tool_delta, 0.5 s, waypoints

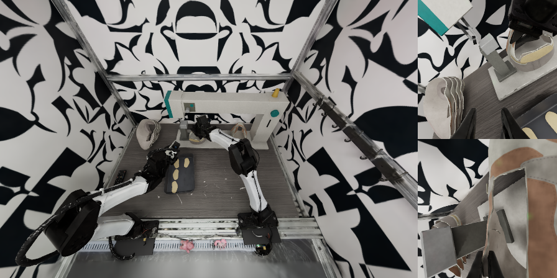R -103 678 621, -51 61 60, 58 76 -28, 5. L -215 623 432, 7 27 96, 80 56 -21, 28. Camera 802, 0 78 62, 100 -1 0

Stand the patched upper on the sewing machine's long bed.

R511511511496506501495 L485459539504483468499
